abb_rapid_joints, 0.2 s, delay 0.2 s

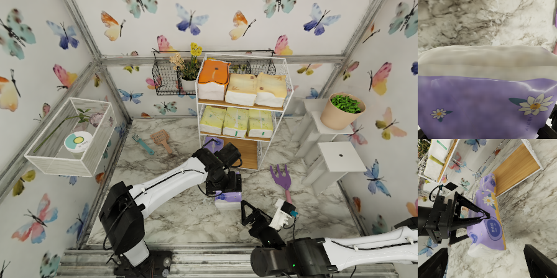R joints 94 58 33 -29 67 105, 139 -84 179, 90 30 -31, -5 -64 -77, 89. L joints -51 100 85 -59 13 -49, 222 -11 139, 0 -34 -94, -6 -94 34, 84. Camera -51 62 797, 63 0 -78, -1 -100 0
T_ROB_R: MoveAbsJ [93.7,58.0,33.4,-29.2,66.6,104.7], vmax, fine, tool0;
T_ROB_R: g_MoveTo 89.4;
T_ROB_L: MoveAbsJ [-50.8,100.5,84.8,-58.8,13.4,-48.6], vmax, fine, tool0;
T_ROB_L: g_MoveTo 84.2;

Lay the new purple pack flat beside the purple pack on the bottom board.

T_ROB_R: MoveAbsJ [97.1,71.0,25.5,2.5,77.8,106.5], vmax, fine, tool0;
T_ROB_L: MoveAbsJ [-50.5,100.1,86.7,-58.0,14.6,-51.6], vmax, fine, tool0;
T_ROB_L: g_MoveTo 59.9;
